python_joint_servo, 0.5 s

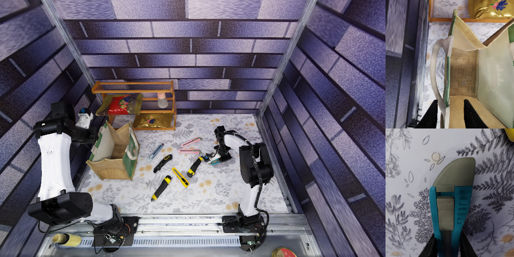R joints 13 109 72 -52 1 -99, 336 -233 27, 4 -1 -100, 94 35 3, 27. L joints 19 82 101 -79 4 15, 300 400 300, 49 10 -87, 8 -99 -8, 32. Camera -136 -59 880, 64 0 -76, -1 -100 0
right.servo_j([0.225, 1.896, 1.258, -0.910, 0.021, -1.722])
right.gripper.move(0.027)
left.servo_j([0.340, 1.430, 1.755, -1.387, 0.077, 0.254])
left.gripper.move(0.032)

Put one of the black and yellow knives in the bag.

right.servo_j([0.214, 1.920, 1.242, -0.919, 0.009, -1.743])
right.gripper.move(0.040)
